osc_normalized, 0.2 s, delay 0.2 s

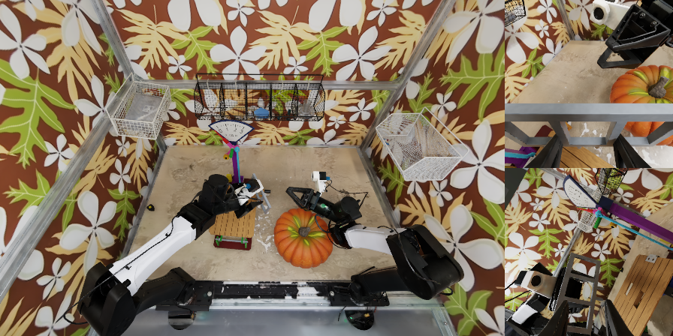R 281 -68 253, 42 89 16, 43 -4 -90, 34. L 265 51 246, 46 -79 -41, -89 -41 -20, 48. Camera -118 66 881, 63 0 -78, 0 -100 0

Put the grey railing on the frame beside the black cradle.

[0.066, -0.002, -0.080, -0.143, -0.142, 0.076, 0.24, 0.068, 0.054, -0.035, -0.048, 0.026, 0.218, 0.90]
